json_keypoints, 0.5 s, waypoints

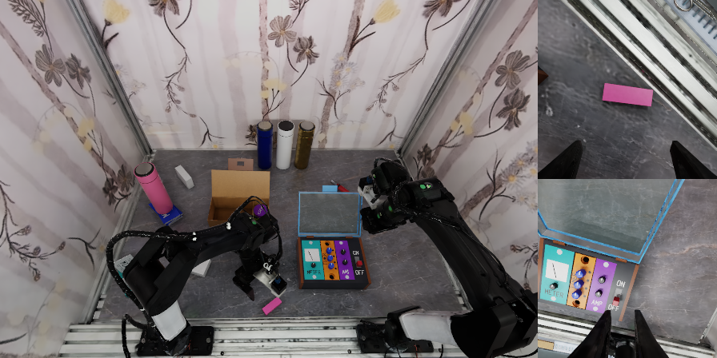R 252 -239 211, 23 6 -97, 26 -97 0, 23. L 131 68 57, -40 -24 -88, -68 72 11, 82. Camera -116 62 882, 62 -2 -78, -1 -100 1
{"right": {"points": [224.3, -246.4, 327.6, 246.7, -218.4, 211.1, 257.7, -260.2, 211.2]}, "left": {"points": [179.8, 97.0, 163.0, 96.6, 104.3, 63.0, 166.3, 30.9, 51.5]}}

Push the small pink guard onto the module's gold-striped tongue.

{"right": {"points": [223.7, -247.9, 328.6, 245.5, -219.3, 212.1, 256.9, -260.6, 212.0]}, "left": {"points": [173.7, 96.1, 170.5, 94.7, 102.6, 66.9, 155.7, 20.5, 65.8]}}
